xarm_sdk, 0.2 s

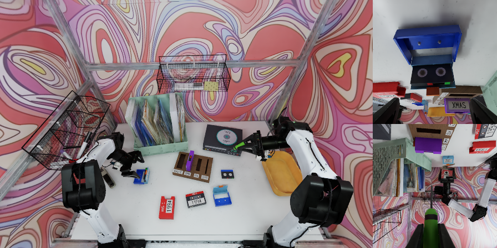R 335 -211 268, 18 88 -43, -98 19 -2, 15. L 328 277 92, 0 -47 -88, 100 -8 4, 85. Camera -89 3 843, 70 3 -71, 1 -100 -3
right.set_servo_cartesian([334.7, -211.0, 268.1, -176.8, 64.3, -97.9])
right.set_gripper_position(146)
left.set_servo_cartesian([328.0, 277.0, 91.5, 177.4, 27.7, 84.1])
left.set_gripper_position(802)

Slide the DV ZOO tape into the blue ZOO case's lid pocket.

right.set_servo_cartesian([334.5, -210.9, 268.1, -176.8, 64.3, -98.0])
right.set_gripper_position(0)
left.set_servo_cartesian([317.7, 269.7, 117.3, 169.6, 21.3, 60.2])
left.set_gripper_position(812)
